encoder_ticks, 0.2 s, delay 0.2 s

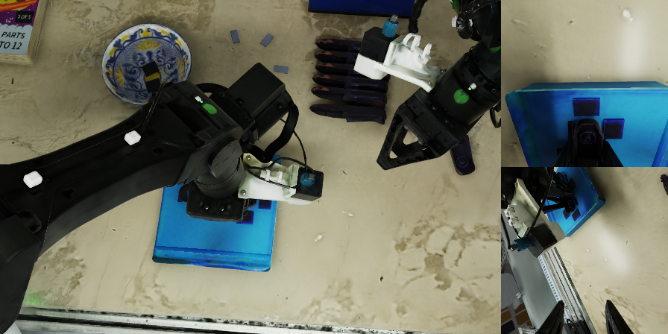R joints 15 104 83 -81 -38 -35, 255 -129 138, -34 56 -76, 59 -50 -63, 39. L joints -45 104 69 -51 2 52, 231 64 38, -1 -7 -100, -99 12 0, 26. Camera 3 2 860, 31 4 -95, 1 -100 -4
2223,3235,2990,1124,1614,1644,39,1539,3235,2830,1467,2074,2638,26

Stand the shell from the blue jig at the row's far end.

2223,3235,2990,1124,1614,1644,38,1542,3200,2887,1390,2073,2642,0
